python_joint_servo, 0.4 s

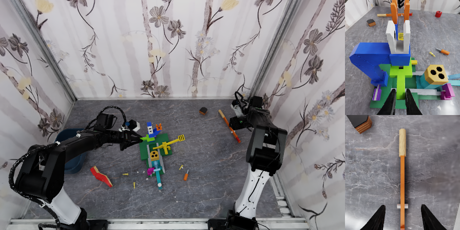R joints -17 121 91 -33 -17 -31, 495 -406 72, 48 16 -86, 31 -95 0, 48. L joints -12 98 56 -9 51 43, 357 95 134, 21 -84 -50, -97 -24 1, 11. Camera -128 -65 903, 64 0 -77, 0 -100 0
right.servo_j([-0.296, 2.112, 1.580, -0.581, -0.302, -0.546])
right.gripper.move(0.048)
left.servo_j([-0.211, 1.709, 0.986, -0.159, 0.892, 0.745])
left.gripper.move(0.011)

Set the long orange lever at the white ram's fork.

right.gripper.move(0.049)
left.servo_j([-0.233, 1.729, 1.010, -0.141, 0.899, 0.748])
left.gripper.move(0.000)
